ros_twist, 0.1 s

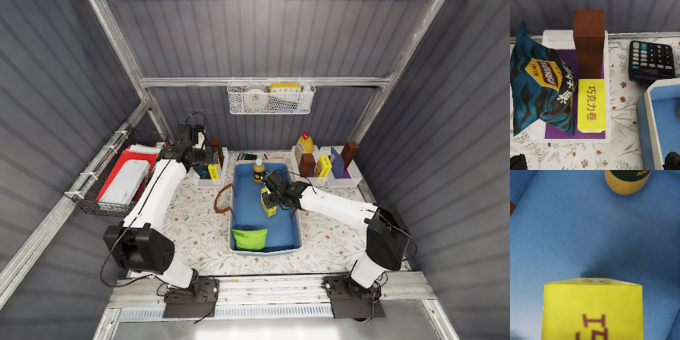R 336 -8 125, 48 23 -84, 43 -90 0, 35. L 459 269 281, 71 -2 -71, -3 -100 0, 88. Camera -50 61 797, 63 -1 -77, -2 -100 -1

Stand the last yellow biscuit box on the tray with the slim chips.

right_twist: {linear: {x: -0.008, y: -0.030, z: 0.201}, angular: {x: -0.06, y: 0.13, z: -0.05}}
right_gripper: {position: 0.028}
left_twist: {linear: {x: 0.000, y: 0.000, z: 0.000}, angular: {x: 0.00, y: 0.00, z: 0.00}}
left_gripper: {position: 0.089}
